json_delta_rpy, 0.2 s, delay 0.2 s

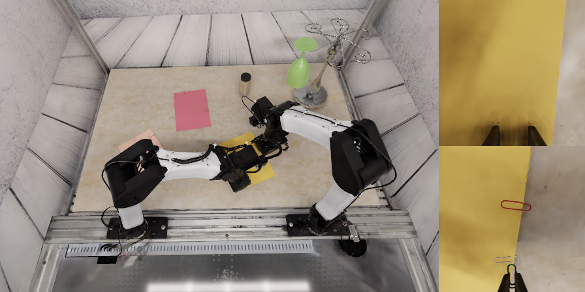R 267 -155 48, 4 2 -100, 47 -88 0, 7. L 166 -59 15, 16 -29 -94, -91 -42 -2, 23. Camera -122 9 825, 47 1 -88, -1 -100 -2

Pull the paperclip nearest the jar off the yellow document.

{"right": {"position": {"x": -12.6, "y": -17.7, "z": 0.5}, "rotation": {"roll": 0.1, "pitch": 0.0, "yaw": -0.2}, "grip": 0.02}, "left": {"position": {"x": -0.4, "y": -0.2, "z": 0.1}, "grip": 0.23}}
